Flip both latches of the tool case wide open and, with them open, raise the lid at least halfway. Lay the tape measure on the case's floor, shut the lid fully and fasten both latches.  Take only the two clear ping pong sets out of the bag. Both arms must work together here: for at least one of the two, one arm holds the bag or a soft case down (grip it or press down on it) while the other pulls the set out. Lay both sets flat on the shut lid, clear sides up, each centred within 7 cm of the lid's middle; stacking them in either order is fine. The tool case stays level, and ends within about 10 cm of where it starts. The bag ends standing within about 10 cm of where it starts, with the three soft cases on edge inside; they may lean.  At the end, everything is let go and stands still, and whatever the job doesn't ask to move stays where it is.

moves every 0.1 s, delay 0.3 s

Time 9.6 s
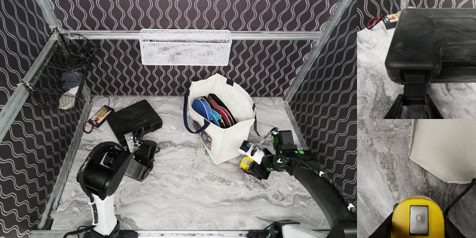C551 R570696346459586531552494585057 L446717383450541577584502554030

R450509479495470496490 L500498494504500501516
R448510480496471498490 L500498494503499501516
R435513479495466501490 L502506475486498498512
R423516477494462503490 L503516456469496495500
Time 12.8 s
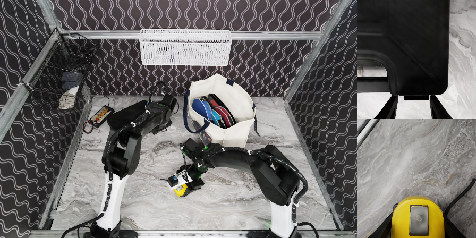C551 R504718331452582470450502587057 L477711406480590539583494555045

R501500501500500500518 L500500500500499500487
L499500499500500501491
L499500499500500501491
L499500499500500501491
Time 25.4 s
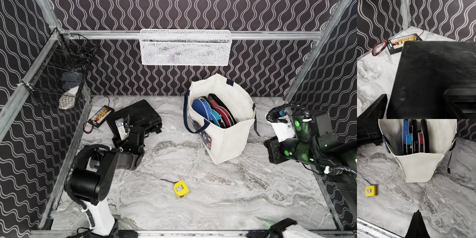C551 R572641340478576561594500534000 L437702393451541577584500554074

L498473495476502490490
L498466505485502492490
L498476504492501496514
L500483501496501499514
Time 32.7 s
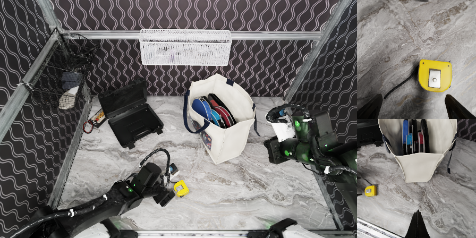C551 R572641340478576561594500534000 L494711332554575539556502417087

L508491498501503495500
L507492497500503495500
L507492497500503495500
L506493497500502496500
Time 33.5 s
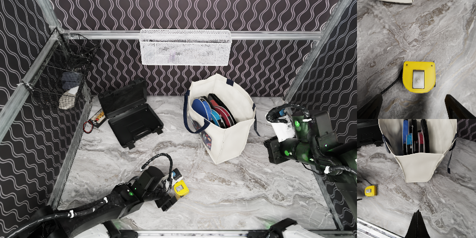C551 R572641340478576561594500534000 L498710328559573535551500414087

hold
hold
L513502509503498498500
L526504517505497496500
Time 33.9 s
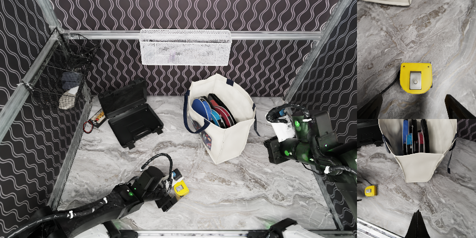C551 R572641340478576561594500534000 L498710328561572534549499413087

L527511517504497497500
L523510516503497497500
L517508515503497498500
L513511513501498500500
L510506511501498500460
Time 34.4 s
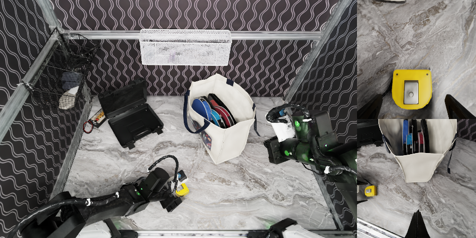C551 R572641340478576561594500534000 L503715329560573533548499413087

L508500510502498499460
L506494508503498498471
L506494508502498498483
L506494508502498498483
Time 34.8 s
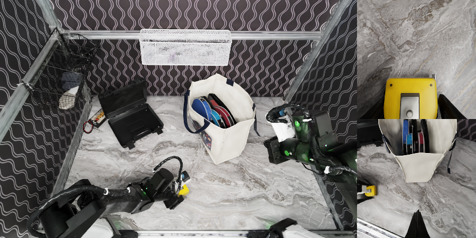C551 R572641340478576561594500534000 L505720330559574532549499413063

L506494508502498498483
L505494507502498498490
L504495506502498498490
L497492499498499502490
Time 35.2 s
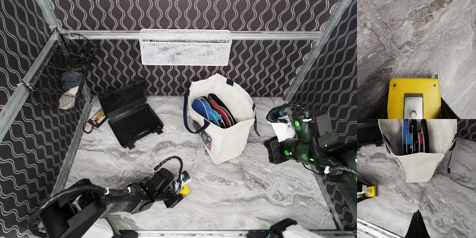C551 R572641340478576561594500534000 L506720330559574532549499413057

L490489492495499507490
L490474492495500506490
L492463493496500504490
L496463496499500502490
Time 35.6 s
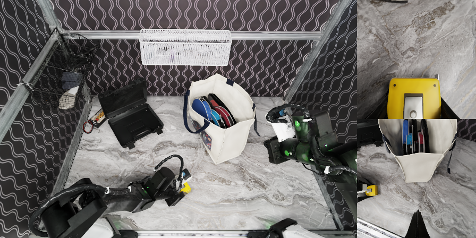C551 R572641340478576561594500534000 L507718332559573534550500414057

L499467499500500500490
L496486496
L494497495498500503490
L493504494497500503490
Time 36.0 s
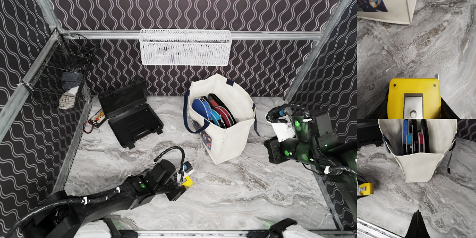C551 R571641340478576561594500534000 L508703333561571536550500414057

L494503495498500502490
L495501496
L495501496
L496501497
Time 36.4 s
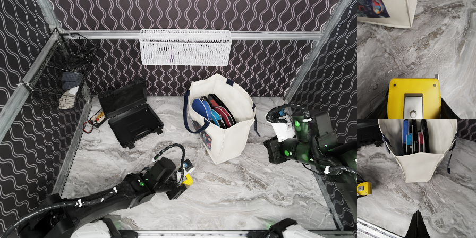C551 R571641340478576561594500534000 L508701333561571536551500414057

L497502497
L498503498
L498502498
L499501499
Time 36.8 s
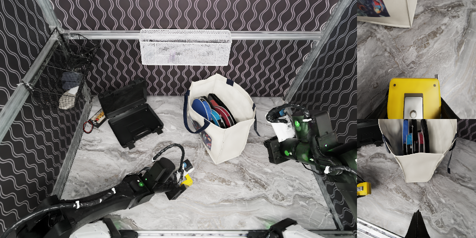C551 R571641340478576561594500534000 L508701333560571536551500414057

hold
hold
L500502499
hold
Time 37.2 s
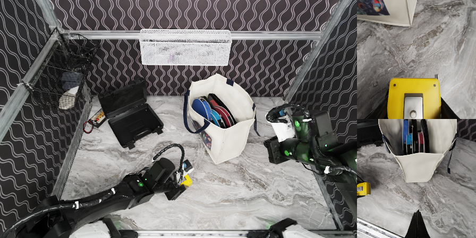C551 R571641340478576561594500534000 L507701332560572535551500414057

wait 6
L489499516499491501490
L479499532498481502490
L465496556498469503490
L457492572498461504490
L452487582500457504490
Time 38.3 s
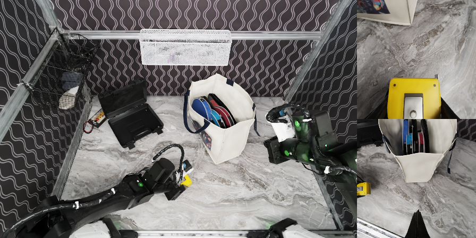C551 R571641340478576561594500534000 L506701333559572536553499415057

L450485584500456503490
L448487582500457503490
L446489580500457503490
L444489577501457502490
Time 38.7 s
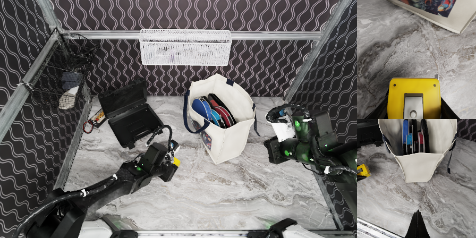C551 R571641340478576561594500534000 L494700354540575553580499440057

L442489576502456502490
L441491575503456502490
L441493575504456502490
L445501573505460502490
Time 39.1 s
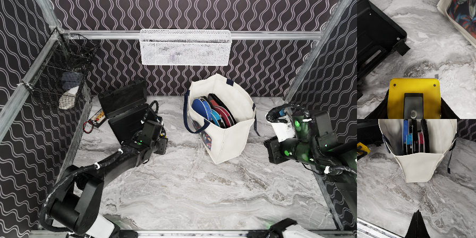C551 R571641340478576561594500534000 L479698380514576564598500479057

L448508572505464501490
L459521562504476502490
L468531553503486502490
L476535536502493503490
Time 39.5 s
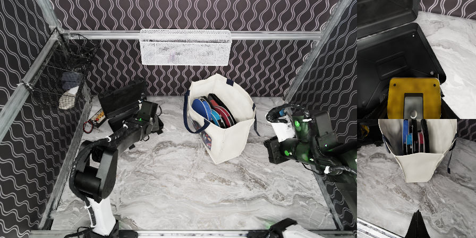C551 R571641340478576561594500534000 L466696403491573567599499515057

L483533528502495503490
L488527518502497503490
L492522512502498503490
L493511509502498502490
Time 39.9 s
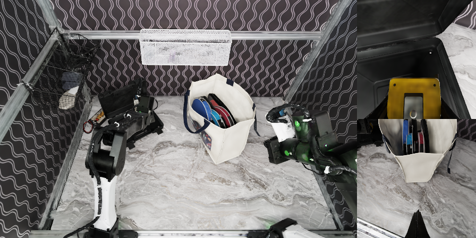C551 R571641340478576561594500534000 L456709420478573564594499533057

L493505506502498502490
L492504504501498503490
L492504503500498503490
L492505502500498503490
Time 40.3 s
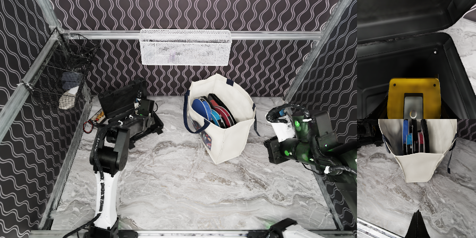C551 R571641340478576561594500534000 L456716423478573564594499534057

L492506502500498503490
L492505502500498503490
L493503501500498503490
L495500501
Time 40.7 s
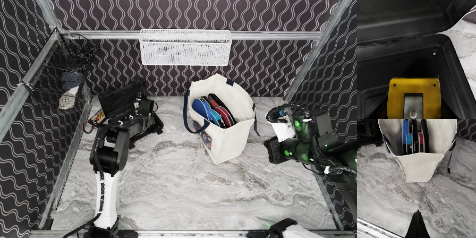C551 R571641340478576561594500534000 L455716423478573565594498534057

L498498501
L500497501
L500498501
L501498501
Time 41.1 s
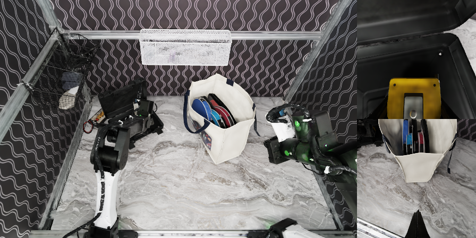C551 R571641340478576561594500534000 L454717423475572564594501535057

L501498501
L501499501
L501499501
L501498501
L501499501
hold
L501499501
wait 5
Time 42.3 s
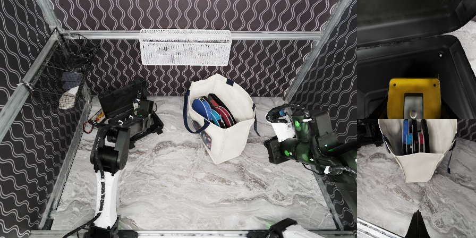C551 R571641340478576561594500534000 L453717424474572565593501535057

L501500500500500500519
L501500500500500500519
L501500500499500500515
L500503497
L500505495
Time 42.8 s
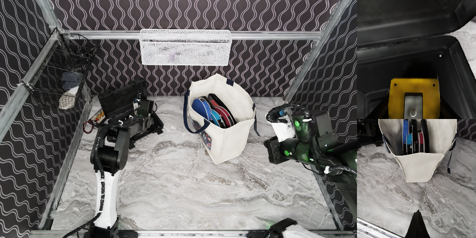C551 R571641340478576561594500534000 L453716424475571565593501535067

L500507494
L500494485495500501500
L500481477492500501500
L498455473495500502495
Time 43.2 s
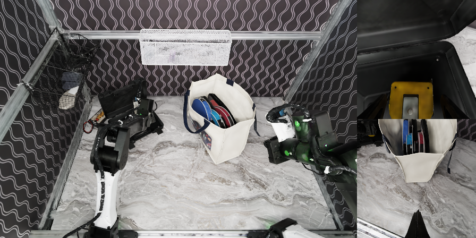C551 R571641340478576561594500534000 L454715425475571566593500535075

L497427474501500502495
L489408475509500503478
L479406474512500504480
L470417469511500506470
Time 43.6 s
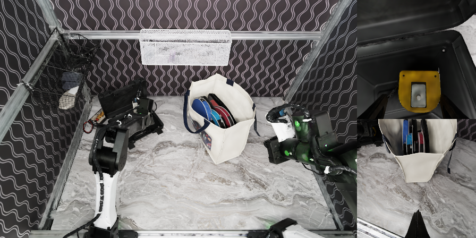C551 R571641340478576561594500534000 L453712420473575561593504535072

L465428466509499506480
L463436468507499506473
L466439471507499505483
L470452486505501504485
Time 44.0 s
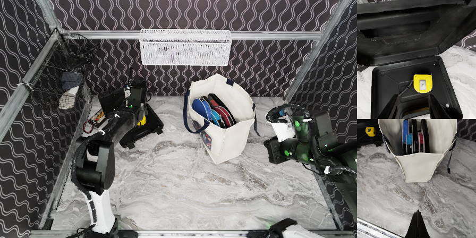C551 R571641340478576561594500534000 L449682414473564572594501535037

L471465499503502503493
L466477523500503501495
L463483541500504500500
L463491552501504499500
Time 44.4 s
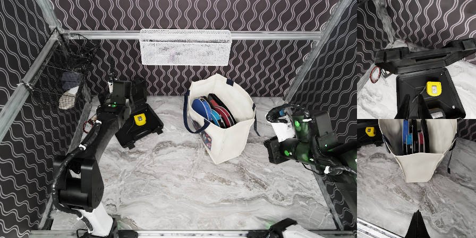C551 R571641340478576561594500534000 L437663408468556576592501538010

L466498550501503499500
L476509539502503500500
L483514531505503500500
L492527515504503500500
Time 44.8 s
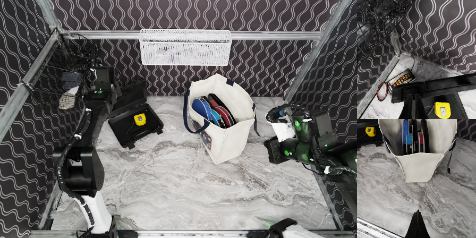C551 R571642340478576561594500534000 L423657422466554577592501540006

L496535508503502499500
L506534489499501498500
L514529473495500497500
L528535449489500495500
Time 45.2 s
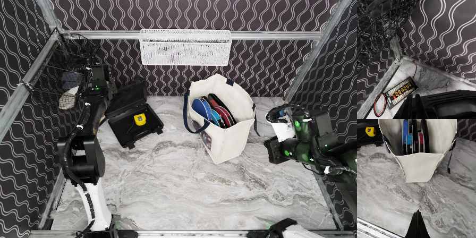C551 R571642340478576561594500534000 L417663430465552578591501541006

L538540434485499494500
L543551429484499493500
L543559431485499493500
L539570439486500493500
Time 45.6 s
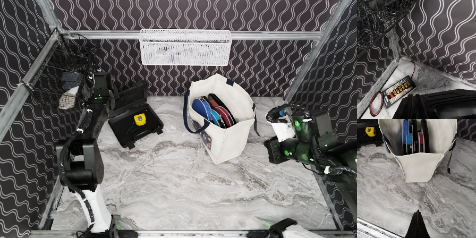C551 R571642340478576561594500534000 L421665424465549580591498541005

L534572446488500494500
L525565459492500494500
L519555470496500495500
L512541481499499496500
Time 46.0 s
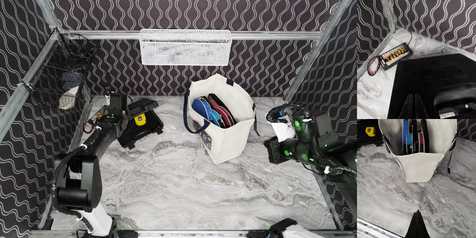C551 R571642340478576561594500534000 L435684403469563572592500539005

L508535487498500497500
L504522494
L502513496
L505499490508497502517
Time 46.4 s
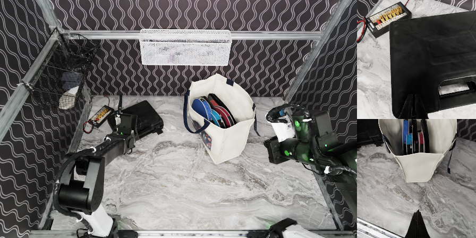C551 R571642340478576561594500534000 L441703391472571564592502538005

L508485485517495506517
L508481481522492507519
L504477484524489506510
L503482487529484506516
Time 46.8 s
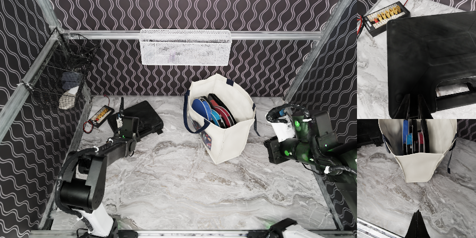C551 R571642340478576561594500534000 L442705391471567568592501539017

L505487486533480507511
L508495488532482506513
L508500492529485505508
L502506496525491505500
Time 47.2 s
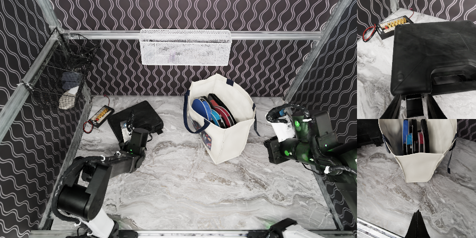C551 R571642340478576561594500534000 L445704385462554575590502544036

L499511498522496506500
L493518498512498506500
L491518500504499505500
L494502502503499502500
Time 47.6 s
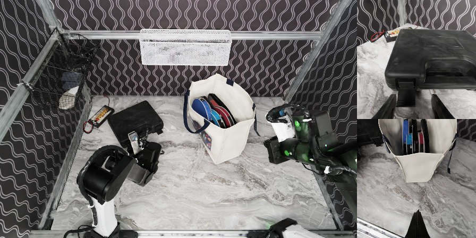C551 R571642340478576561594500534000 L451709382450532581585499553049

L496496502
L497495501
L497497501
L497498500
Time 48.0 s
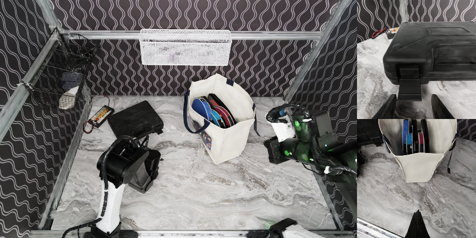C551 R571642340478576561594500534000 L449718382448525582585503553049

L497498500
L497499499
L498500499
L498500499
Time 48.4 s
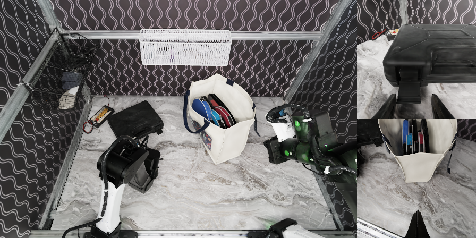C551 R571642340478576561594500534000 L449717382448524582584502553049

L499501499
L499501499
L499501498
L500501498
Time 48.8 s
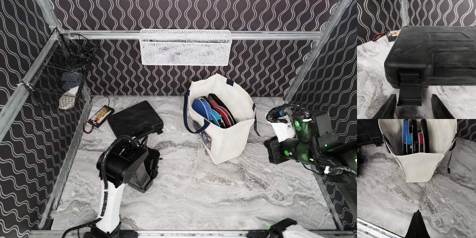C551 R571642340478576561594500534000 L449716382447523582584501554049

L500501499
L500501499
hold
L500501499500500500472
L500500500500500499472
L500500500500501499485
